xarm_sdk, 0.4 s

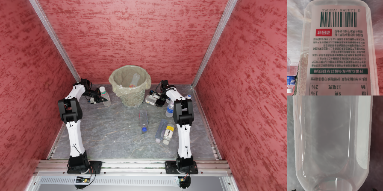R 492 -197 43, 23 25 -94, 90 -42 11, 67. L 507 258 92, 20 -74 -64, 97 25 1, 63. Camera -126 -60 885, 64 -1 -77, 0 -100 1
right.set_servo_cartesian([491.9, -196.5, 43.1, 173.4, -19.0, 67.3])
right.set_gripper_position(626)
left.set_servo_cartesian([506.5, 258.0, 91.5, 179.1, 50.1, 104.1])
left.set_gripper_position(590)

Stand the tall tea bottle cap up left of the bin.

right.set_servo_cartesian([490.8, -202.7, 22.8, 173.5, -17.6, 66.1])
right.set_gripper_position(620)
left.set_servo_cartesian([499.6, 264.7, 85.4, 182.1, 49.7, 106.2])
left.set_gripper_position(780)
